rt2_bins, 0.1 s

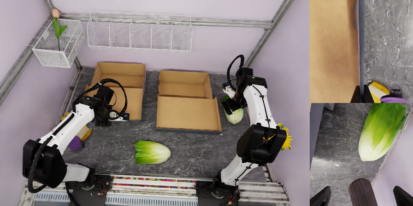R 358 -394 181, 14 -23 -96, 39 -88 27, 91. L 277 245 134, 26 2 -97, -97 -2 -26, 4. Camera -118 4 908, 55 1 -83, 5 -100 2

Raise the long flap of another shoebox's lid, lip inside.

0 134 123 123 127 126 119 1 120 129 128 128 128 129 255
